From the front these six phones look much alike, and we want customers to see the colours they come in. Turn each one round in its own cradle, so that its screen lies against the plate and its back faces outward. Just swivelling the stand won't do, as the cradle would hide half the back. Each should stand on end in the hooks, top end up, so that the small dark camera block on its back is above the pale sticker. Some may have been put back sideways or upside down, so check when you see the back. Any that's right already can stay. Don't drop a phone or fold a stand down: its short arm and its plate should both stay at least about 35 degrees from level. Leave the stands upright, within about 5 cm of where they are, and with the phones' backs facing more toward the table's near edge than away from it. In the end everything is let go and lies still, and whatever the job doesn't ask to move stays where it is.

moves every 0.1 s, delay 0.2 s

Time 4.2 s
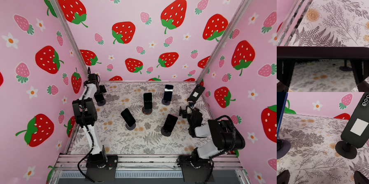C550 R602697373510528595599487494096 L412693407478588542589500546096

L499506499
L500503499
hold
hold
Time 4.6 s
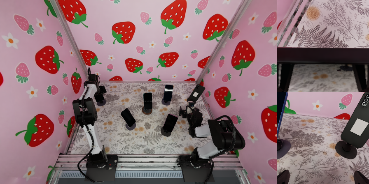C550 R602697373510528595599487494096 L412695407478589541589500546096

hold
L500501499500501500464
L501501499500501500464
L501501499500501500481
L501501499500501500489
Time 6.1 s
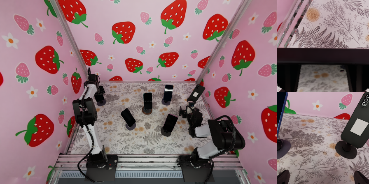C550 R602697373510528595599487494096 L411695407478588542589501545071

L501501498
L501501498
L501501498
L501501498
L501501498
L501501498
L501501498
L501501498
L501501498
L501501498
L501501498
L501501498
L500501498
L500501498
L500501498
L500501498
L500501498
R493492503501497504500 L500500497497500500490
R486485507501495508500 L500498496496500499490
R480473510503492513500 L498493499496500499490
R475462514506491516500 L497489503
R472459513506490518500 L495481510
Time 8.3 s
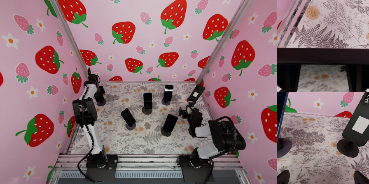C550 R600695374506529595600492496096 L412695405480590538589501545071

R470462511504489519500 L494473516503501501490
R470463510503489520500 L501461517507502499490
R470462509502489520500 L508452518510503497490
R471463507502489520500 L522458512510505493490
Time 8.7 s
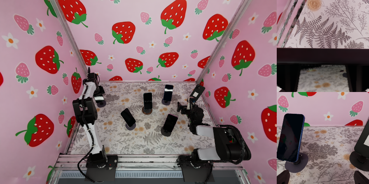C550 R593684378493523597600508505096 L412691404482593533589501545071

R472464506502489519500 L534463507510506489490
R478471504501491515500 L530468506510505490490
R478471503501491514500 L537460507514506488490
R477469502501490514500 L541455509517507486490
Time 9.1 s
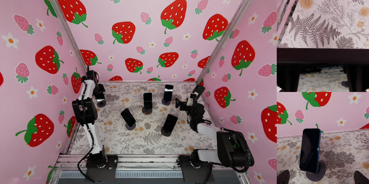C550 R586676380481520596596525513096 L418688402492595532591493542071

R479468502502491513500 L538456510517507486490
R478466501503490514500 L540454513519508485490
R477466500502490514500 L542454515519509484490
R478468500502491513500 L539457515519508486490
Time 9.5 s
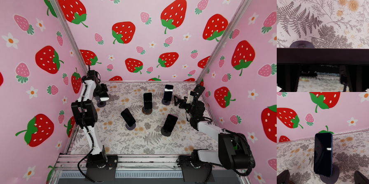C550 R581671381472518594591537520096 L429682399508593536591478536071

R477465499502490513500 L542454515520509485490
R477465498502490514500 L545453513520509483490
R480467498502491512500 L541454514519508484490
R479466497502490513500 L543452514520509483490
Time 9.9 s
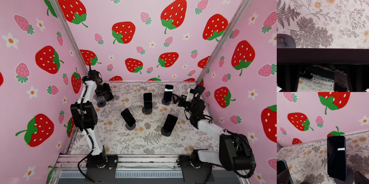C550 R575665381463515592584548526096 L440678397525589538588463530071

R478466496501489513500 L545452513520509482490
R479467496502490512500 L542454512520509484490
R478466494501489512500 L545451511520510483490
R478467493501489513500 L547449511521510481490
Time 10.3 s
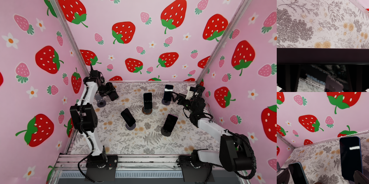C550 R570660381455511588575558531096 L451674395541582540582448523071

R480468493501490512500 L542450511520509482490
R480468492501489512500 L545449509520510481490
R479467491500489512500 L547447508521510480490
R481468492501489511500 L544449508521510482490
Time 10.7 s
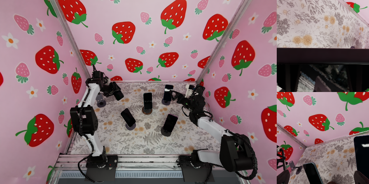C550 R565656380446508584565567535096 L461669393555573541574435516071

R480468490500489511500 L546447506521511481490
R480469489500488511500 L547444506522511479490
R481470490500489510500 L543446506521510481490
R481470489500488510500 L545443504521511480490
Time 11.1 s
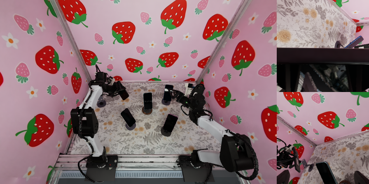C550 R560652379438505579554575538096 L473665391568562540564424509071

R481470488500488511500 L547440504522511478490
R483473488501489510500 L541442504522510480490
R482474487500489510500 L544441502523511479490
R482474486500488510500 L545437502524511478490
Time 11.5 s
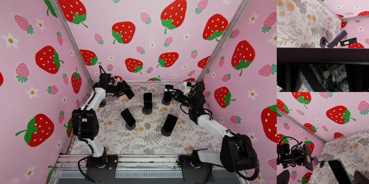C550 R555648376431502572543581539096 L485662389579548537551414503071

R483474488500489509500 L541438501523511480490
R483475487500488509500 L543436499524512478490
R483476485499487509500 L545434498524512477490
R485478487499489508500 L539440497523510479490
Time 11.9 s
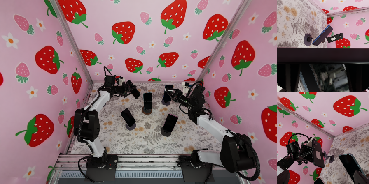C550 R551646373425499566532587538096 L496657389588534534537407497071

R485480486498489508500 L541438496523511479490
R485481486499489507500 L538439496524510479490
R486482486499489507500 L536443496523509480490
R490483489500491505500 L527453497520507484490
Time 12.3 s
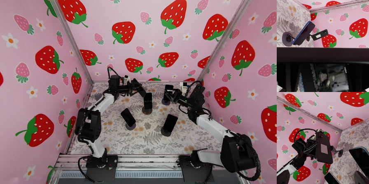C550 R547644370419497558522591535096 L507649387594516530520403489071

R491485490500493505500 L522457497519506486490
R492487491501494504500 L518457497519505486490
R492487492501494504500 L518459496519505487490
R493488492501494503500 L518461495518505488490
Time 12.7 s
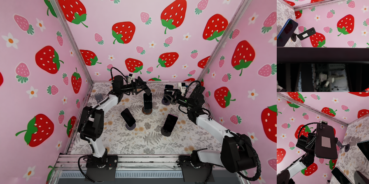C550 R545643367415495553515593533096 L514645386596504526509402484071

R494490493501495503500 L515463495518504489490
R494491494502496502500 L512464496518503490490
R494491495502496502500 L511464495518503491490
R494492495502496502500 L511465495517503491490
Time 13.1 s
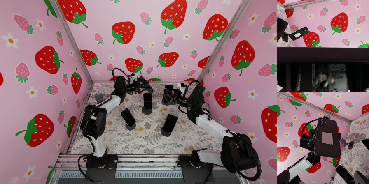C550 R544642366413494550511594532096 L518643386597498523502402482071

R495492495501496502500 L512465495517503491490
R495492495501497502500 L511465495517503491490
R496492496502498501500 L508465496517502492490
R497492497503498501500 L505464497517501493490
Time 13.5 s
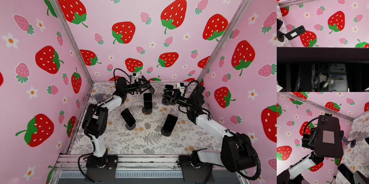C550 R543641365412493548509595530096 L521643385598495521498402482071

R497493497503499501500 L503464497517501493490
R498493497503499501500 L503464497517501493490
R498494498 L503465497518501493490
R499495499 L503467497517500494490
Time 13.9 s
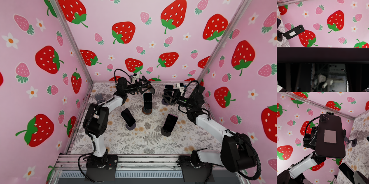C550 R542641365412492547508595531096 L521642385598493520497402482071

R499496499 L502474496514500495490
R499497499 L501482497510500497490
R500497500 L499488498507499498490
R501497500 L499492499505499498490
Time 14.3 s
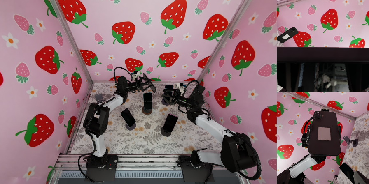C550 R542640364412492546508595532096 L522636384598488518493404472071

R501498500 L499495500504499499490
R501498500 L499497500
R500498500
R501498500
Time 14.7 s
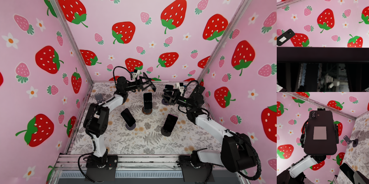C550 R542640364412491546508594532096 L522634384597485517491406467071

R501498500
R500498500
R500498500
R501498500
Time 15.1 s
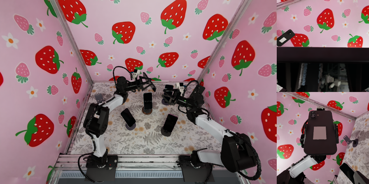C550 R542640364412491546508594532096 L522633384597485517492406467071

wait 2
R494494506503503500500
R489489513505505500500
R485490515506506500500
R486498516504506500500
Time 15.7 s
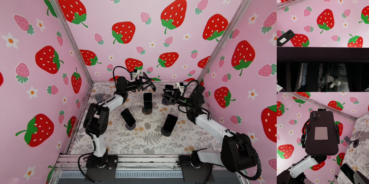C550 R540637365412490546507594535096 L522633384597485518492406467071

R489507516501506499500
R491508515500505499500
R494505512500505499500
R495506508499503499500
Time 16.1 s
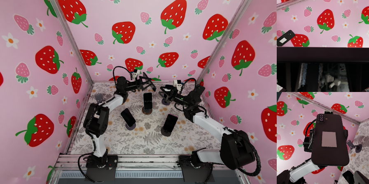C550 R536635367413488548508592538096 L522634384597485518492406467071

R494509506498502499500
R493512505497500499500
R492513505496500499500
R495512506497500499500
